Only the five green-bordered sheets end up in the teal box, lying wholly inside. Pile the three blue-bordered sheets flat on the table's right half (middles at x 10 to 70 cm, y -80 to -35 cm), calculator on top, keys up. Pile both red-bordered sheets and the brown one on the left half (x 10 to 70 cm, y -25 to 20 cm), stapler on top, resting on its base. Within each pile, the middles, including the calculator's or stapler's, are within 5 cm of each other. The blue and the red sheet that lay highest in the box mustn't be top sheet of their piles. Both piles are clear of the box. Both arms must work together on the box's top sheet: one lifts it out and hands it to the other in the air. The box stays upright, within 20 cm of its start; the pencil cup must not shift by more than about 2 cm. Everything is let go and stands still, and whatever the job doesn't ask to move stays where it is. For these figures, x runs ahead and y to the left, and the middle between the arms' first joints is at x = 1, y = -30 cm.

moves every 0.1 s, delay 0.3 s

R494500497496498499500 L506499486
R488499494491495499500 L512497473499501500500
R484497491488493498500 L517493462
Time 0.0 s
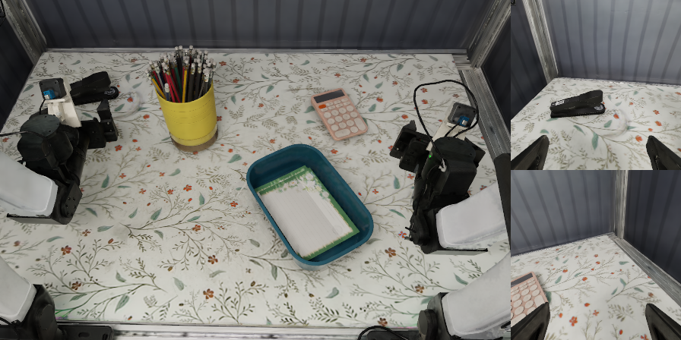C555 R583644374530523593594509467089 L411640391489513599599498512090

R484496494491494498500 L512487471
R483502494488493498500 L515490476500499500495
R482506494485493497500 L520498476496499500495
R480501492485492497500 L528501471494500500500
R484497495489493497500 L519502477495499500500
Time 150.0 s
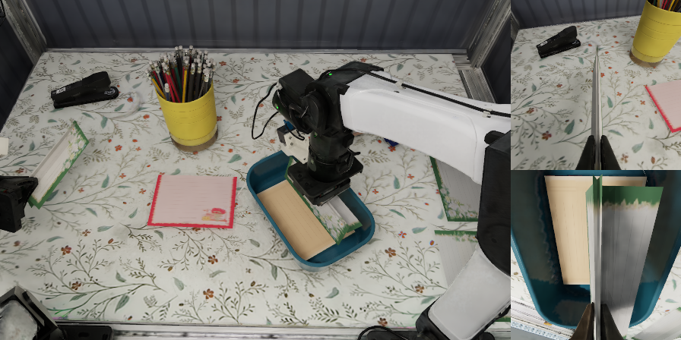C555 R525652341502600494585501553006 L404641346526551582596495472004

R498495500
hold
hold
hold
hold
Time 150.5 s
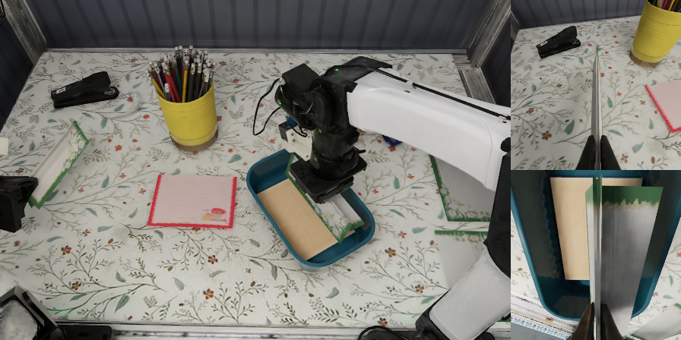C555 R525649341501600496585501553006 L404641346526551582596495472004

R491488496500496500495
R483476492500492500495
R471478487500486499495
R468490481498482498495
R479504483496486496495
R479511483496484495495
R474509485497482496495
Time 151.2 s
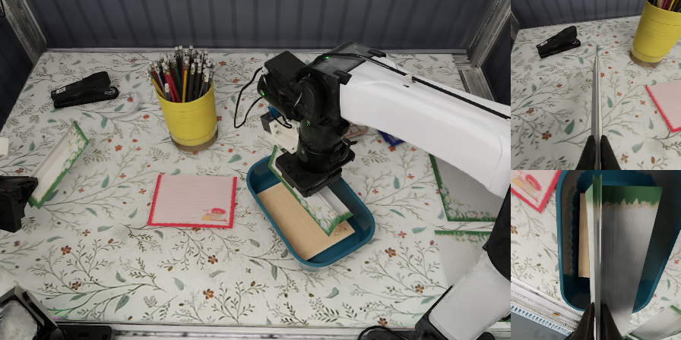C555 R517641339498600499579502561006 L404641346526551582596495472004

R476506488499484497495
R472506487499483498495
R472507487499482497495
R476507490499484497495
R473509488499482497495
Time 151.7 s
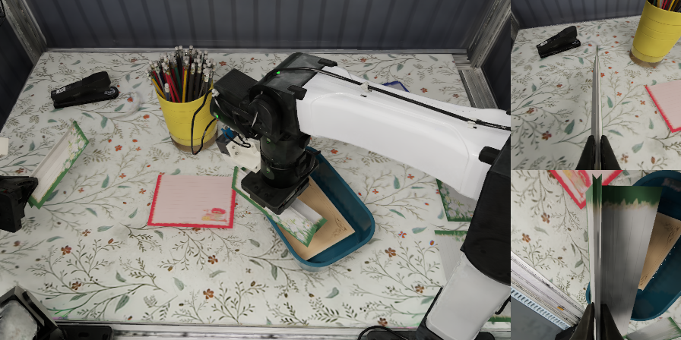C555 R505641331500600497564502577006 L404641346526551582596495472004

R472509486499481497495
R476508489499484497495
R473508487499482497495
R472509487499480496495
R478509490499484496495
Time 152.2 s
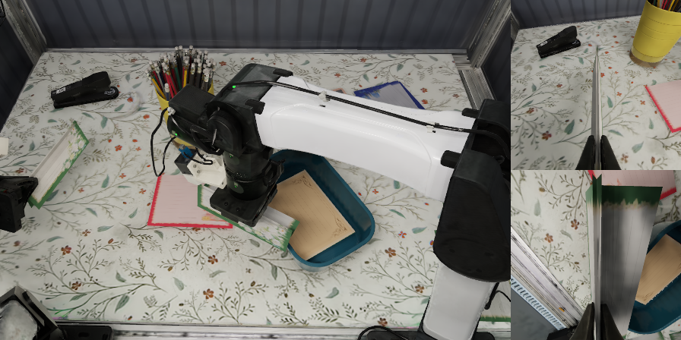C555 R492641326501600497545502589006 L404641346526551582596495472004

R475511487499482496495
R474513486499481496495
R478512489499484496495
R479523488499484496495
R480531489499484496495
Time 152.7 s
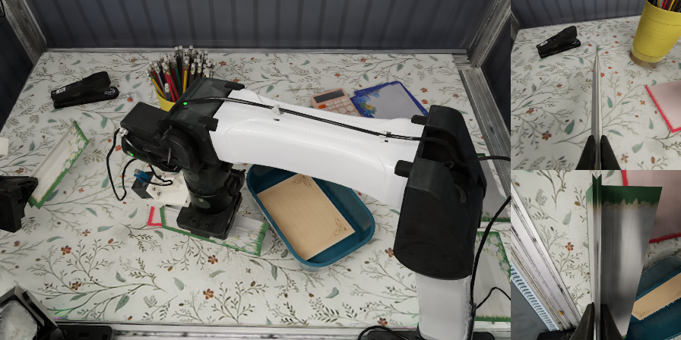C555 R480641320501600498525502597006 L404641346526551582596495472004

R481531492499486497495
R484539495500490498495
R489545500500494499495
R494545502500497499495
R497551502
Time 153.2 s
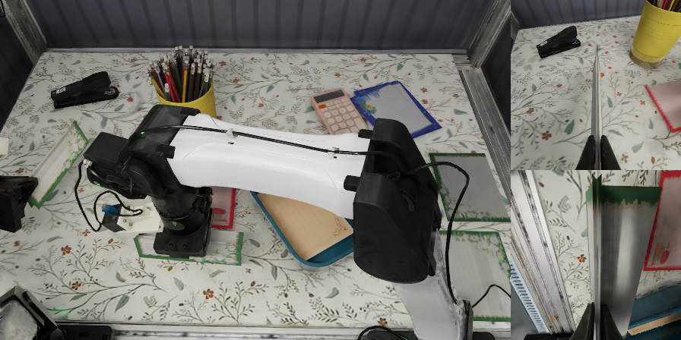C555 R472647315505600497507502600006 L404641346526551582596495472004

R497554502
R497548502
R497541503
R496528503
R498520503
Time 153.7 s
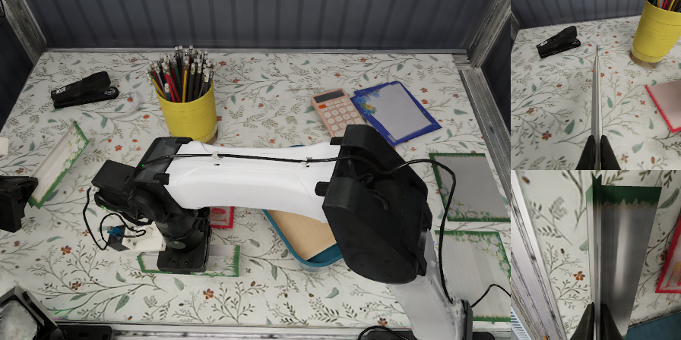C555 R471660314505600497504503600005 L404641346526551582596495472004

R501516502500499498540
R504516501500499497540
R505516501500499497540
R505516500499499497522
R505514501499499497516
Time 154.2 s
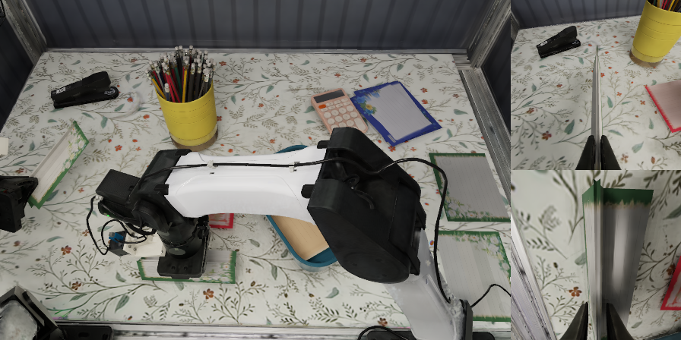C555 R469665315503600498504502600030 L404641346526551582596495472004

R503510501500499498505
R502504501
hold
R500499502
R500492502500500500522
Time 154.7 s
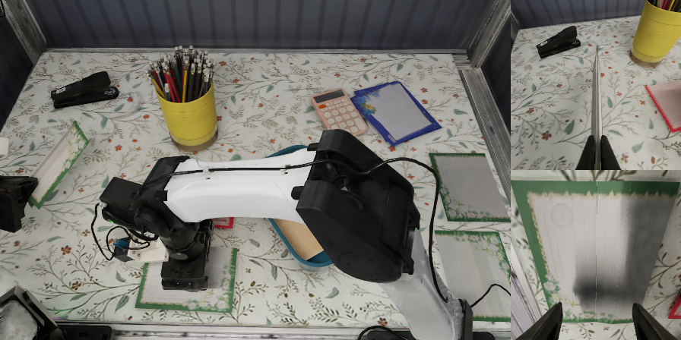C555 R470669314505600497503503600065 L404641346526551582596495472004

R500486501500500500522
R499465501500500500513
R498445501
R499451500
R505467499
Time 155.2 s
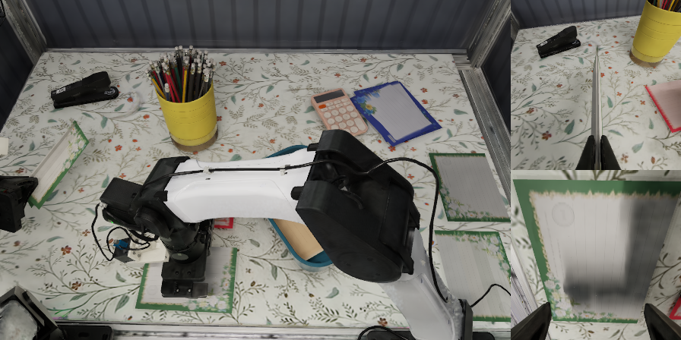C555 R470668314505600497502503600087 L404641346526551582596495472004

R511483497
R508486498
R504486499
R502486500
R501486500
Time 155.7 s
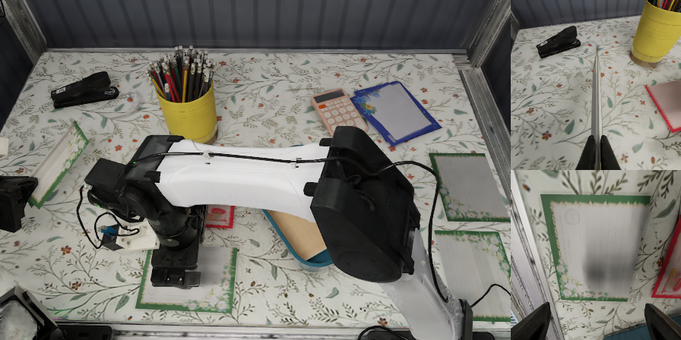C555 R469659315506600497502503600088 L404641346526551582596495472004

R499487500
R498491501
R498496501
hold
R499502500
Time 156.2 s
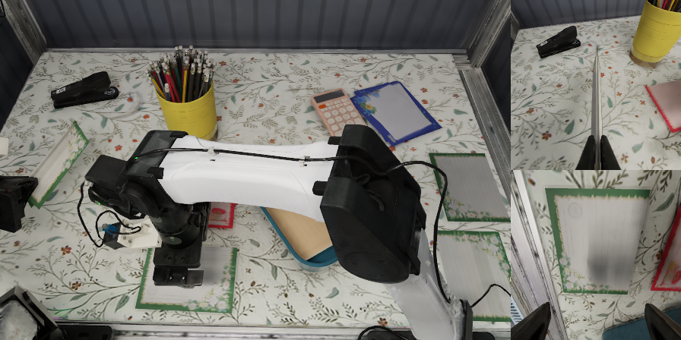C555 R470656314506600497502503600088 L404641346526551582596495472004

R499502500
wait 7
R513502508500508500500
R525502515500515500500
R537502519500521499500
R540497523501524501500
R537495522501524502500
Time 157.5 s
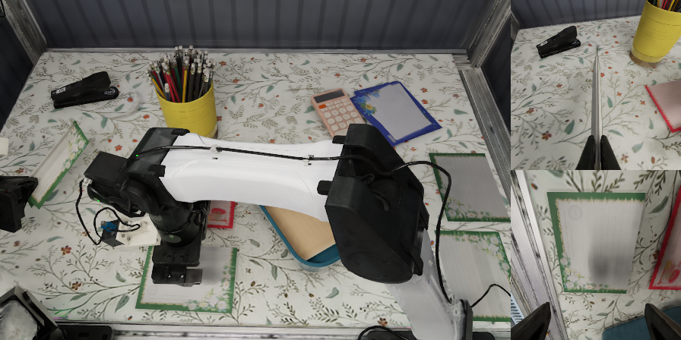C555 R471656315505600497504503600088 L404641346526551582596495472004

R536497521501524502500
R536499521501524502500
R538501520501524501500
R538500520501524501500
R537500520501524501500
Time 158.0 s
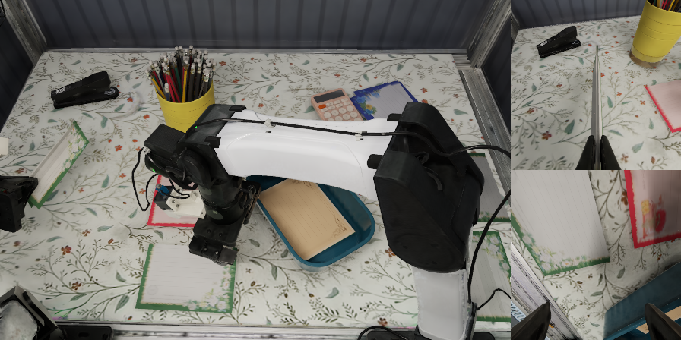C555 R488655325506600495534503594088 L404641346526551582596495472004

R537501520501524501500
R538501519501524501500
R536502518501522501500
R531501515501519501500
R525501512501516501500
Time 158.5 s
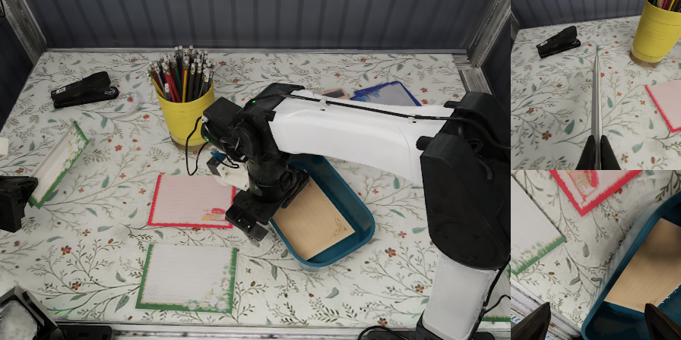C555 R504655334504600494562502579088 L404641346526551582596495472004

R516502506500510500500
R513502504500508500500
R512502502500507500500
R514502503500507500500
R514502503500507500500
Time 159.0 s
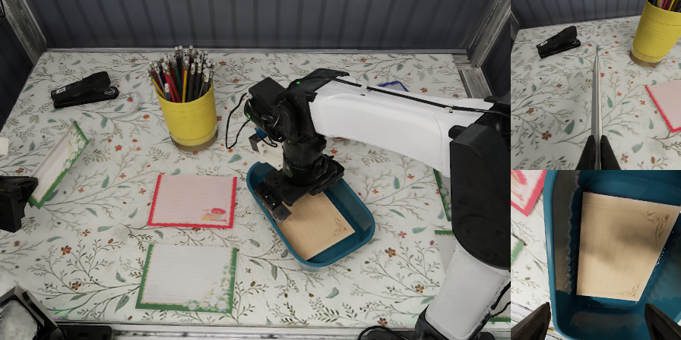C555 R515655341502600494578502562088 L404641346526551582596495472004

R512501502500506500500
R510502501500506500500
R510502501500505500500
R510502501500506500500
R508501500500504500500
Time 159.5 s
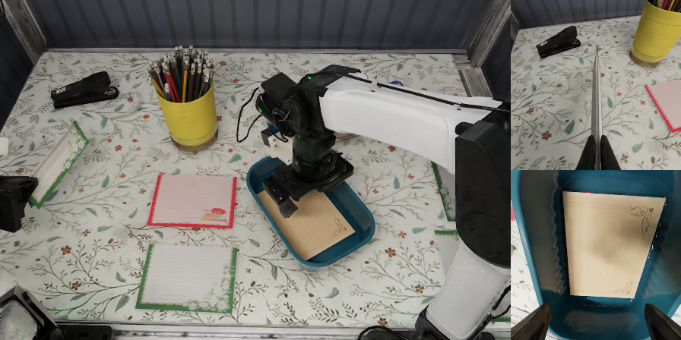C555 R519655343502600494583502556088 L404641346526551582596495472004

R505501498
R503501497
R503501496
R503501496
R503501496
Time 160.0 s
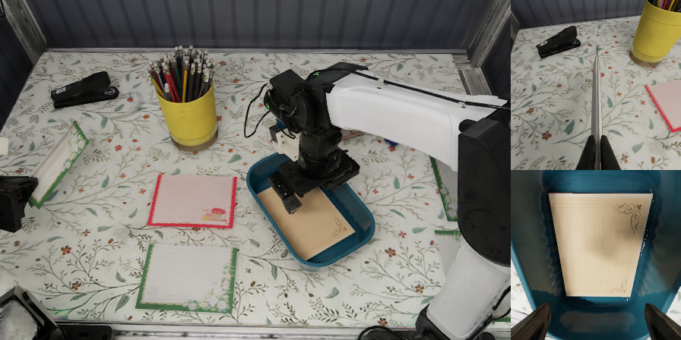C555 R521655344501600494585502552088 L404641346526551582596495472004

R502501497
hold
hold
hold
hold
hold
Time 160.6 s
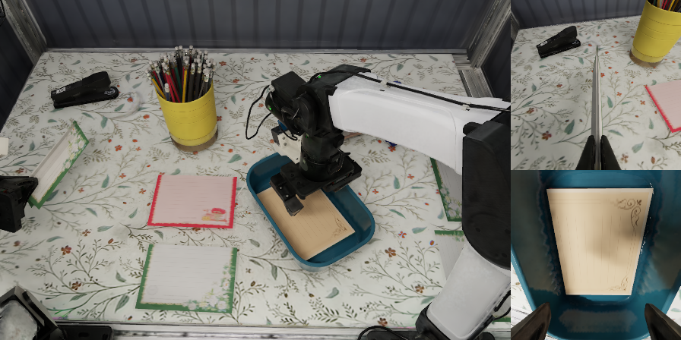C555 R522655343502600494586502552088 L404641346526551582596495472004

R499515502
R499528504
R498532505
R497533507
R496532508
R497531507
R497527506
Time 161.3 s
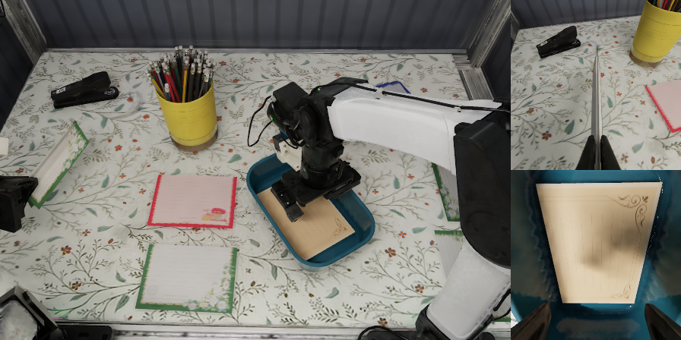C555 R523661343501600494586502551088 L404641346526551582596495472004

R497523506
R498520505
R499518503
R500516501
R501515500
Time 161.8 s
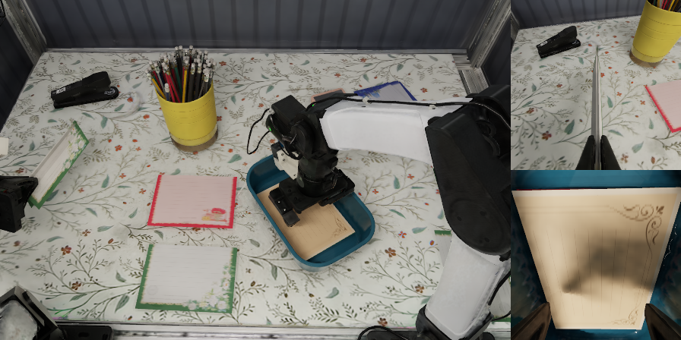C555 R522669345500600495586502551088 L404641346526551582596495472004

R501514499
R502516498497499498500
R504517496496499497500
R504515496496499497500
R503512496497499498500
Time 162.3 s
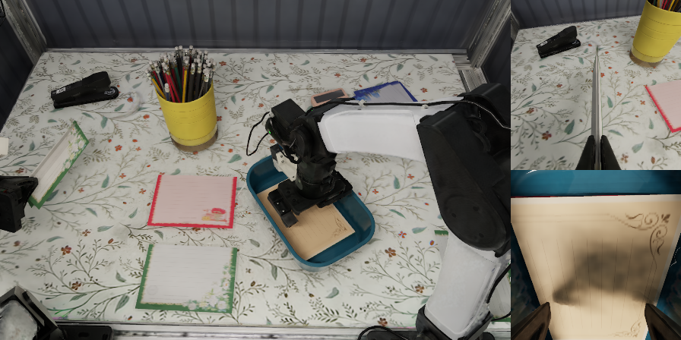C555 R521671346500600496586502551088 L404641346526551582596495472004

R502510498497498498500
R502509498497499498500
R502508498498499498500
R502508498498499498500
R501507499498499498500
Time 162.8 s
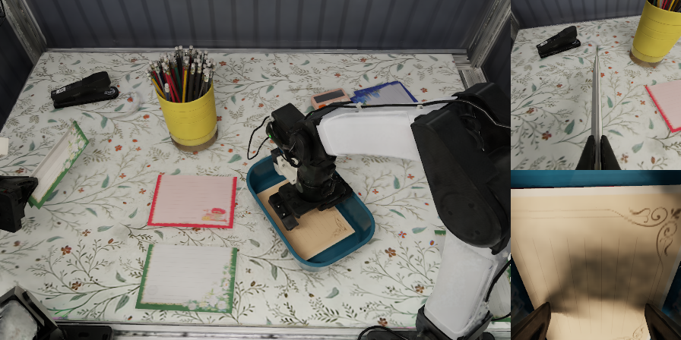C555 R522673345500600495586502550088 L404641346526551582596495472004

R501507499
R501506499
R501506499
R501505499
R501505499
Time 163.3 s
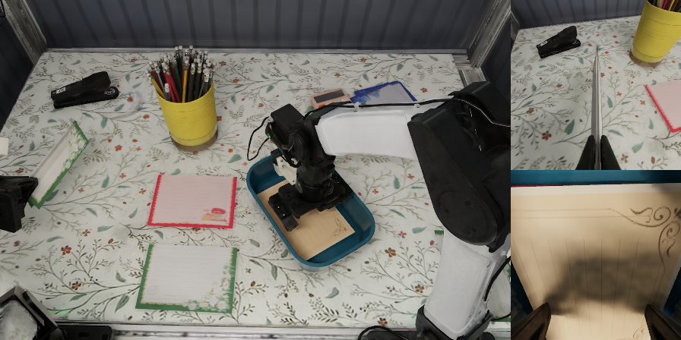C555 R522674345501600494586502551088 L404641346526551582596495472004

R501505499
R501505499
R501505499
R501505499
R501505499
R501505499
R508508489495499496500
R514510480491500493500
R519510473489500492500
R524510466488500491500
R526510464488500491500
R528510461488500491500
R527509462488500491488
R527510463488500491488
R526510465489500491478
R525510466489500491484
R517510476492500494476
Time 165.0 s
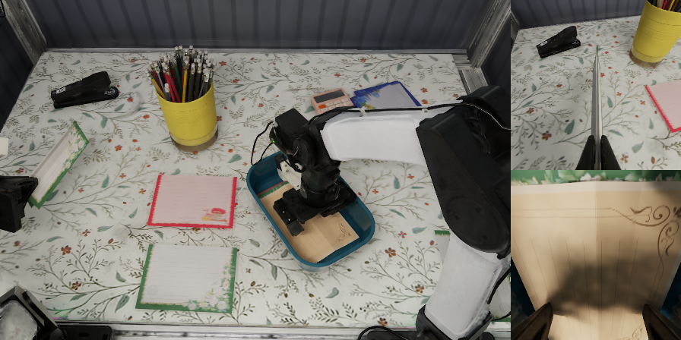C555 R524674342501600493586502551081 L404641346526551582596495472004

R511510486495501496484
R506509493498501498476
R502507498500501499484
R502506498500500499476
R502505497499501499483
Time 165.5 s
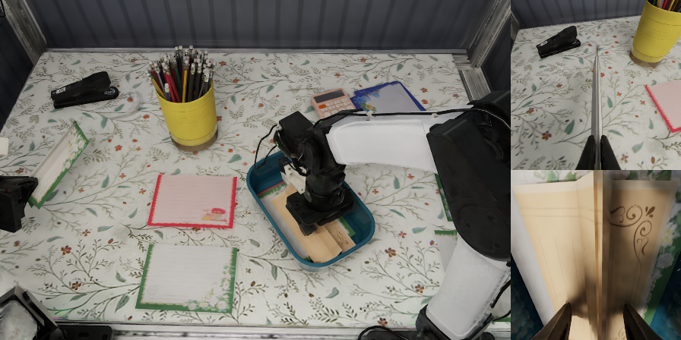C555 R525673340502600493586502551045 L404641346526551582596495472004

R502504497499501499479
R501504497499501500487
R501504497499501500488
R502505497499501499493
R502504497500500499495
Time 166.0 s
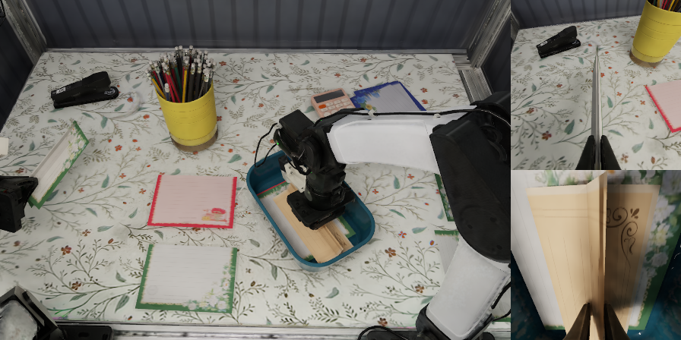C555 R525672340502600494586502551010 L404641346526551582596495472004

R502503497500500499495
R502488499500500500495
R501474500501500500495
R500458501
R498443502
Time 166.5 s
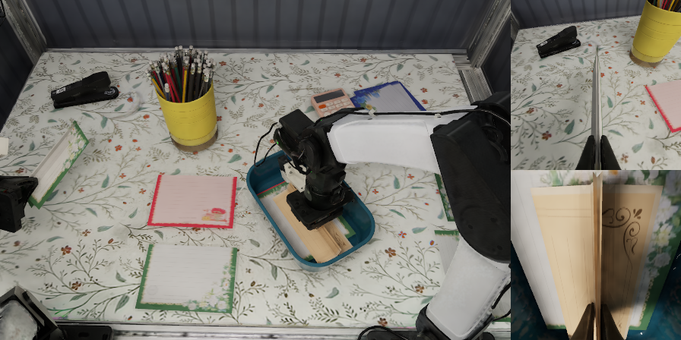C555 R525672340501600494586502551006 L404641346526551582596495472004

R500435501503500502495
R503434497
R506454493
R507472491
R507486490
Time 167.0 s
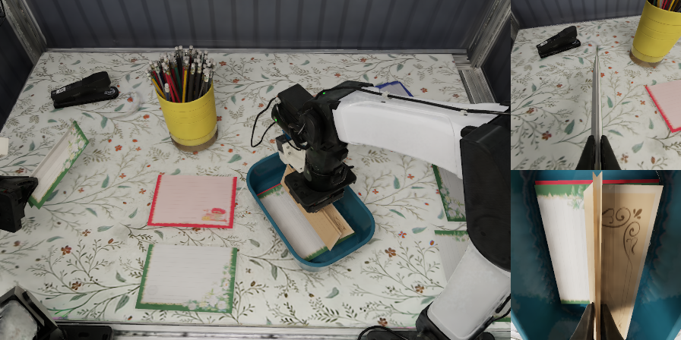C555 R524658343500600496586502551006 L404641346526551582596495472004

R505489493
R502489497
R501489498
R500489499
R499491500
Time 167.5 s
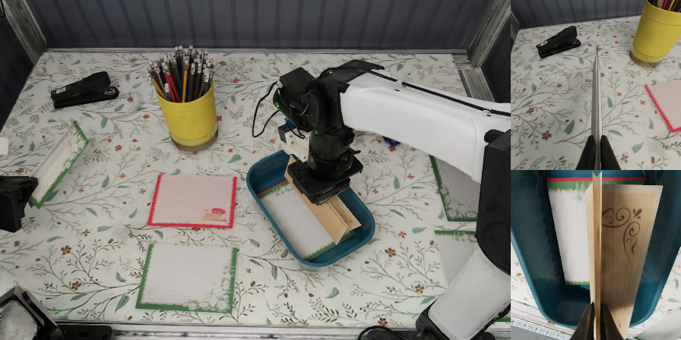C555 R525652341501600493586502551006 L404641346526551582596495472004

R499495501
R499498501
hold
hold
R489488503500495500495
